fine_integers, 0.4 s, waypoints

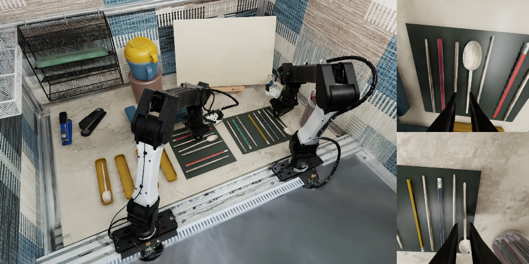R 234 -375 41, 15 -1 -99, 0 -100 1, 22. L 264 0 42, 5 -9 -99, -100 -7 -4, 22. Camera -382 294 851, 61 -28 -74, -42 -91 0
23426,-37468,4134,31178,73,2421,2163,26444,-38,4182,22631,-21240,1529,2162

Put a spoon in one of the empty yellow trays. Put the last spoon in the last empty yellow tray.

22466,-37689,3378,31202,96,2081,2168,25715,-275,3109,22462,-21372,1295,2222
